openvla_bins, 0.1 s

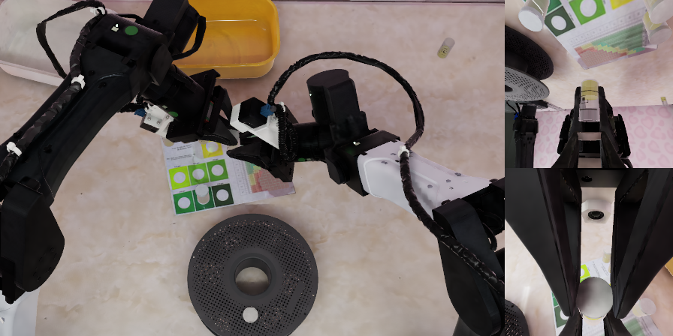R -25 -33 841, -90 4 44, 14 -91 38, 20. L -33 -52 798, 61 42 67, 21 -90 38, 22. Camera 877, 2 -38 -92

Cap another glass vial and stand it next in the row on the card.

128 128 128 128 128 128 0 128 128 128 128 128 128 0
